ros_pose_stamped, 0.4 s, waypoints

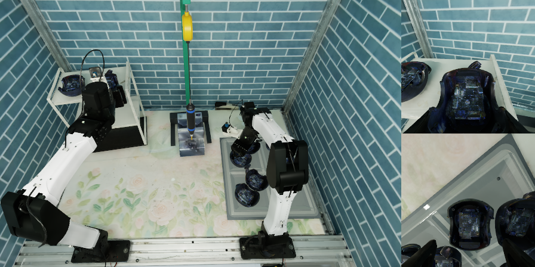R 385 -247 109, 7 11 -99, 80 -60 -1, 81. L 464 276 397, 95 26 -17, 26 -96 -2, 76. Camera -148 -47 896, 62 -2 -78, -2 -100 1
right_pose: {position: {x: 0.3854, y: -0.2468, z: 0.1091}, orientation: {x: -0.892, y: -0.446, z: -0.058, w: 0.034}}
right_gripper: {position: 0.0814}
left_pose: {position: {x: 0.4638, y: 0.2757, z: 0.3972}, orientation: {x: -0.759, y: -0.096, z: -0.637, w: 0.091}}
left_gripper: {position: 0.0761}

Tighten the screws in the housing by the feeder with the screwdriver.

right_pose: {position: {x: 0.3679, y: -0.2118, z: 0.1742}, orientation: {x: -0.855, y: -0.464, z: -0.201, w: 0.117}}
left_pose: {position: {x: 0.3835, y: 0.2517, z: 0.3956}, orientation: {x: -0.761, y: -0.089, z: -0.637, w: 0.083}}
left_gripper: {position: 0.0643}
